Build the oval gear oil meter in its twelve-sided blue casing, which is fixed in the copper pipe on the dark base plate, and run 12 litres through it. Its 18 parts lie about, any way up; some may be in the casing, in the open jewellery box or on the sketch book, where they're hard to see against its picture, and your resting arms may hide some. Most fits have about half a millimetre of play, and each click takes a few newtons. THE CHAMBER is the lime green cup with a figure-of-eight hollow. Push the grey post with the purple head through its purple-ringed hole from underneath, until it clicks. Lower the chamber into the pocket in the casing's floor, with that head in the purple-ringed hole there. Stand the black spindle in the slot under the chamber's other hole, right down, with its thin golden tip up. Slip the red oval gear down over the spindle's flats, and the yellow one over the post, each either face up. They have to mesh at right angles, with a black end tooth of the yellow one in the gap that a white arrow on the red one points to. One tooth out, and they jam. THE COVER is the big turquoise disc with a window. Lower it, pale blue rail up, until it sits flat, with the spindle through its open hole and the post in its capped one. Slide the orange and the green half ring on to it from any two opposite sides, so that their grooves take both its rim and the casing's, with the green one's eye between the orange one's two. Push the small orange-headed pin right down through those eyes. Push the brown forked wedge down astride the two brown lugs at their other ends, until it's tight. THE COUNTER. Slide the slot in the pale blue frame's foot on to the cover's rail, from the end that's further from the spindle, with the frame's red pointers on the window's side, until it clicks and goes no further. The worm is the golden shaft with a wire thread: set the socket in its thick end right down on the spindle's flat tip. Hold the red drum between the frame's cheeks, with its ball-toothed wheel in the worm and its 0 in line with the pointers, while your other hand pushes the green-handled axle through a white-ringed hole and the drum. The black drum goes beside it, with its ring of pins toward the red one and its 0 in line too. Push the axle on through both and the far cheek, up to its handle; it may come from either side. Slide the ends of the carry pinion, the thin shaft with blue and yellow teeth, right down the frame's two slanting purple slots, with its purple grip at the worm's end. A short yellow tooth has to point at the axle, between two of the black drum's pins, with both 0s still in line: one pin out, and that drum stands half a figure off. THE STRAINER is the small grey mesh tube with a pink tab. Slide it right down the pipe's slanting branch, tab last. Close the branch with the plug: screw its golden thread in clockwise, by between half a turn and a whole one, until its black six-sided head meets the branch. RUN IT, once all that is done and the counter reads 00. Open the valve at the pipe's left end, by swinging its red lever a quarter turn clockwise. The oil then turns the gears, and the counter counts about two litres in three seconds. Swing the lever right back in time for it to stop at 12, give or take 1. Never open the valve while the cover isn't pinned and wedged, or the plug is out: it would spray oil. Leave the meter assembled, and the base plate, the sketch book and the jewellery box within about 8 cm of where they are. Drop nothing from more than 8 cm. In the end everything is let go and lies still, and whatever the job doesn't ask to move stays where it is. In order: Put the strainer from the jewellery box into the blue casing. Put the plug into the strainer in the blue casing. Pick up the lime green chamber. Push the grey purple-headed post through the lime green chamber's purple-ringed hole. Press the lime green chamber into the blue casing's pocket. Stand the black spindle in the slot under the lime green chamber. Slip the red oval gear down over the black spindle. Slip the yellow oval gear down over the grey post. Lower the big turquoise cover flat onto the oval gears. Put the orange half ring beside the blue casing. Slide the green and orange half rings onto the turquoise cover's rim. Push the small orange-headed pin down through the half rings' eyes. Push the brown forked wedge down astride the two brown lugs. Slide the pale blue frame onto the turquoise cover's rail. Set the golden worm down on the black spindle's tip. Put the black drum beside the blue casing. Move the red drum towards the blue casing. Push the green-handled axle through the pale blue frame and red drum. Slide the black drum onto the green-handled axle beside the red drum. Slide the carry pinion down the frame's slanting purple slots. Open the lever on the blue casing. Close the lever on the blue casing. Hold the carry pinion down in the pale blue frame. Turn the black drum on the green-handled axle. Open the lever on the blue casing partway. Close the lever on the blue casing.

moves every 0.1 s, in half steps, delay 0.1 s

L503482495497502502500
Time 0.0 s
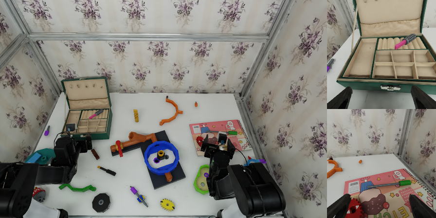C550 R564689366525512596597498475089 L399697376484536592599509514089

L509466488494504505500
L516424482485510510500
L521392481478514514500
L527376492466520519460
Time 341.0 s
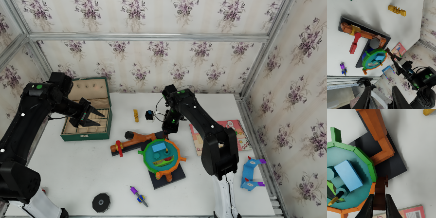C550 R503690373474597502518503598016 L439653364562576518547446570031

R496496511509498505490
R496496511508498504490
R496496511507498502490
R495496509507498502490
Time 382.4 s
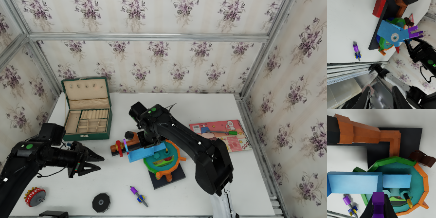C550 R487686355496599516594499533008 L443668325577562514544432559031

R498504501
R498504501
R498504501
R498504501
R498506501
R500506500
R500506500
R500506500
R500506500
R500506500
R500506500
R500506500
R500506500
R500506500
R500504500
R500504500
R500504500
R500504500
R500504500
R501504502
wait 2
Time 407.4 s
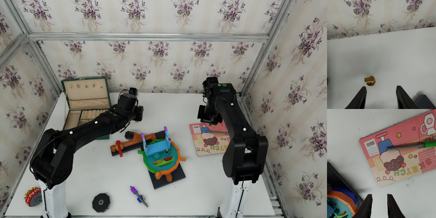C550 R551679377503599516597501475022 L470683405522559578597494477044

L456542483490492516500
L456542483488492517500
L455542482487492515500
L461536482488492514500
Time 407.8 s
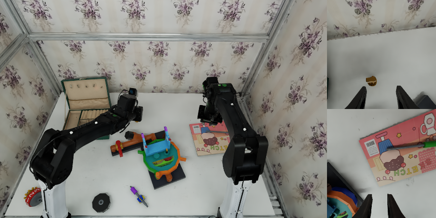C550 R551679377503599516597501475022 L468685405520559578597496478044

L473524485490494510500
L487508490495498507500
L496496495
L500492497
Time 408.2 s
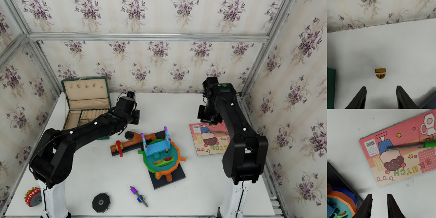C550 R551679377503599516597501475022 L464690404514564575598501481044

L502490499
L502490499
L503488500
L503492500
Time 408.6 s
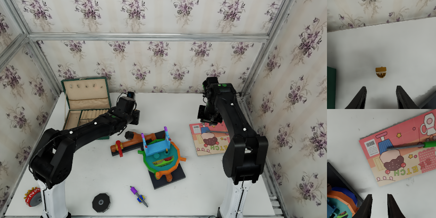C550 R551679377503599516597501475022 L464689403514565575598501481044

L503496500
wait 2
L507512515500494497500
L508522527500488497500
L510528533500484497500
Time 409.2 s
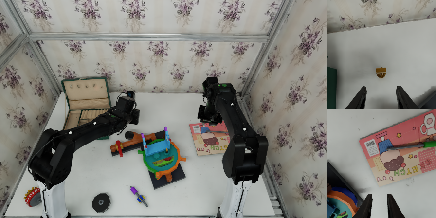C550 R551679377503599516597501475022 L464689403514564576598501481044

L511534540499488498500
L507542535497490500500
L506542531497494500500
L507538528
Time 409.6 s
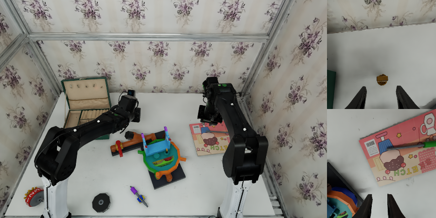C550 R551679377503599516597501475022 L464690407511563577599501486044

L507532528
L506528531
L506528531
L505530532
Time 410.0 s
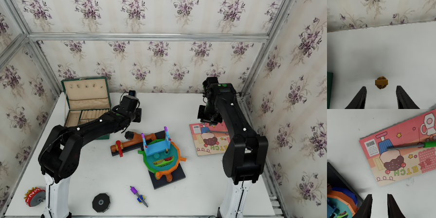C550 R551679377503599516597501475022 L465693409510564576599501486044

L504528528
L504526522
L505522519
L506520518
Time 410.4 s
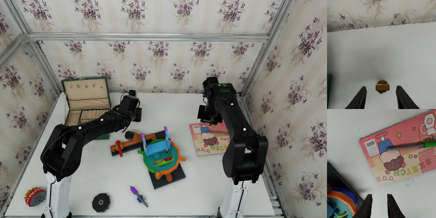C550 R551679377503599516597501475022 L465694410510564576599501487044

L506520518
L506520518
L503518513
L501512507
L500502503
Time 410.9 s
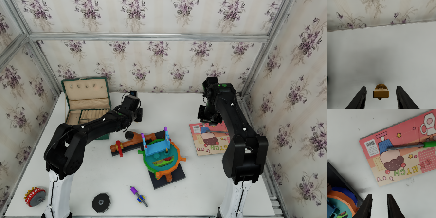C550 R551679377503599516597501475022 L465696412509564576599501487044

L501496504
hold
hold
hold
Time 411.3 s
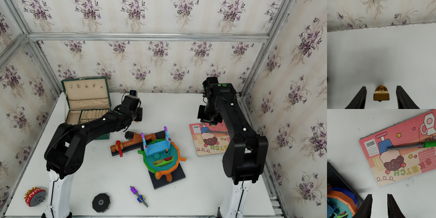C550 R551679377503599516597501475022 L465696413510564577599500488044

L499506498
L500506497
L499504498
L499504498
L500504497
L499504498
L499504498
L499504498
L500504497
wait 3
L499502498498500501474
L499502498498500501474
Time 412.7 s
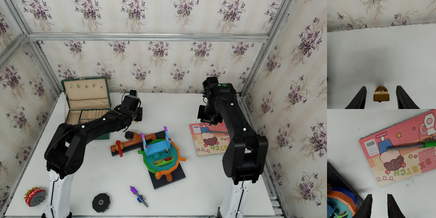C550 R551679377503599516597501475022 L465696413510564577599500488038

L499502498498500501486
hold
hold
hold
L499502498498500501481
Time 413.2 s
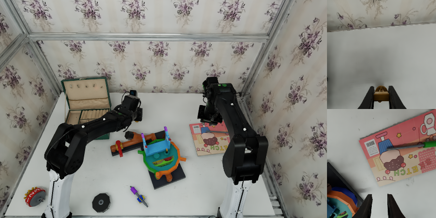C550 R551679377503599516597501475022 L465696413510564577599500488020

L499502498498500501481
L500502497500500500482
L499502498500500500482
L499502498498500501482
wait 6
R492498486502502509500 L499482498
R482494471502504516500 L500462500
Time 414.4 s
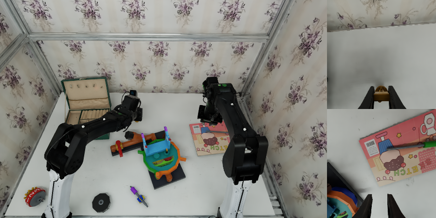C550 R551679377503599516597501475022 L465696413509564576599500488020

R468488449507508528500 L498432504502514499490
R457480439512512539500 L496404511508530497490
R464482457512512534500 L497406512511530494490
R462482464513512536500 L506382495515536490490
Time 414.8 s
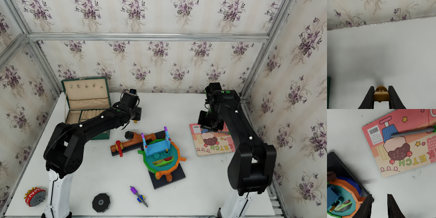C550 R547678367493598516595511472022 L463696413511569572598502483020

R457488468512512539500 L527358476520544490490
R460498465507510535500 L536358472521542488490
R461488467509510534500 L541366455521542488490
R461484472510510535500 L541386442518540491490
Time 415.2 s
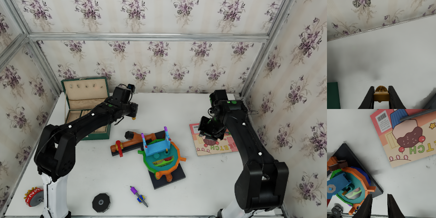C550 R543677359479596520591527468022 L463685410523567570595501468020

R459488464508510537500 L543400428513542495490
R458488459510510538500 L547408417512542496490
R456486461510510538500 L553410412512540493490
R458484462510510538500 L557414407512540493490
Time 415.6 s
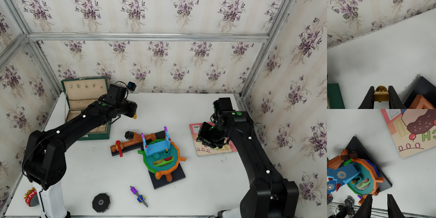C550 R538675351466591525584541465022 L467675402534566567589501454020

R456484463510510538500 L557420407512538493490
R455484462509510541500 L555424408512538493490
R453484463508508539500 L552430408512536493490
R453482463508508539500 L554434407512536493490
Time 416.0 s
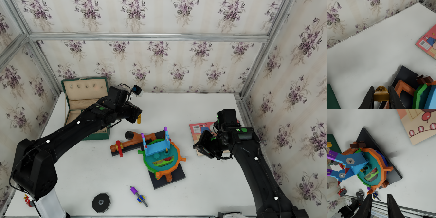C550 R533674342453583530574555462022 L474669389544566561580501440020

R454480465508508539500 L556438406511534491490
R458482462508508539500 L556438406511534491490
R456480461508508539500 L557444407509534493490
R454480460508506539500 L558448409509536493490
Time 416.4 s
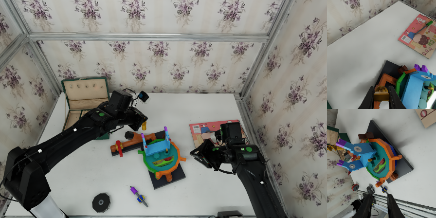C550 R528672334443573537562568461022 L482665376552566554571502429020

R454478460508506539500 L558454409508536491490
R457478465507506538500 L562462411508536491490
R461480470507506535500 L565468414507538489490
R466480476505504532500 L565470421507536489490
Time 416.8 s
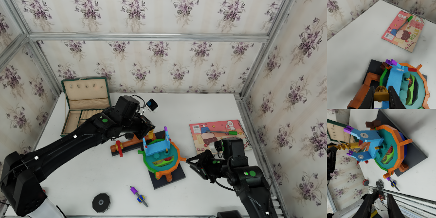C550 R523671325433561542548579461022 L490664364559567545559502419020

R472484487504502525500 L550468441507530489490
R480484500502500516500 L544474455507526489490
R485490507501500512500 L541480468506524488490
R489490509502498509500 L545486473506524488490
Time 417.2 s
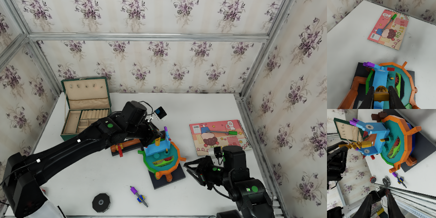C550 R521669322429554545539584462022 L497665356564567537549501413020

R491492507502498506500 L544490475506524488490
R491492507504496505500 L544490478506522488490
R491494507504496505500 L542482482507520487490
R492494506502496503500 L536474487507516487490
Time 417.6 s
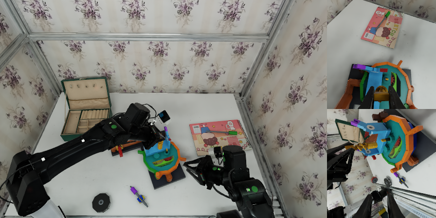C550 R520668322428553546538584462022 L500668354566569531543500410020

R492498503 L535474490509516485490
R497500502 L538474493509516485490
L539472495509518485490
L539470495509516485490
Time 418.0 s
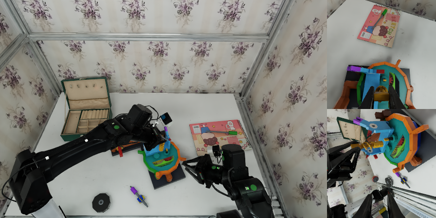C550 R519668323427551545537585463022 L501670353566570528540499408020

L536462494509514483490
L532456495511512481490
L529452495511512481490
L528454496511510481490
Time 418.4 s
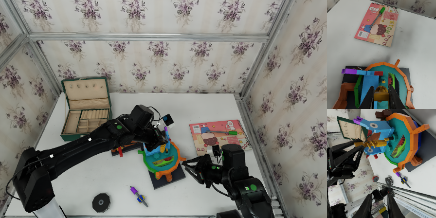C550 R519668323427551545537585463022 L503672353566570526538499407020

L528454496510510484490
L528454496510510484490
L523458497510508484490
L517466499509506488490
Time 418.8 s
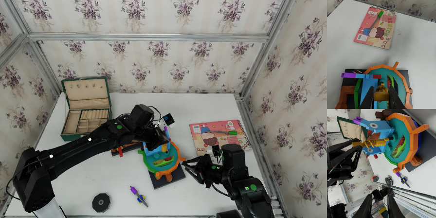C550 R519668323427551545537585463022 L504670353568568525536499407020

L514472499507504489490
L514472499507504489490
L513472500507504489490
L513472500507504489490
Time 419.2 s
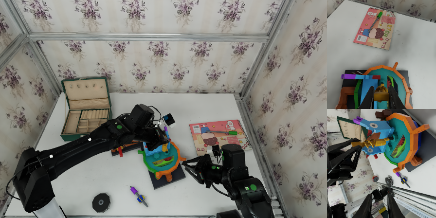C550 R519668323427551545537585463022 L504670353569568525535499406020

L513474500504502489490
L513474500504502489490
L502488499503500495490
L492502499500500500490
L486510498500500503490
L483514498498498504490
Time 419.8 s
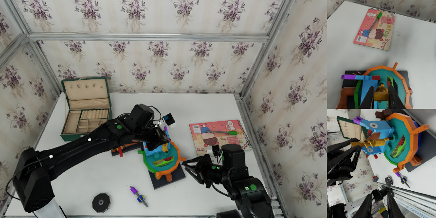C550 R519668323427551544537585463022 L505669353570567525534500406020

L472528497496496508490
L455550492489494519490
L454548493488492520490
L455544495487492523490
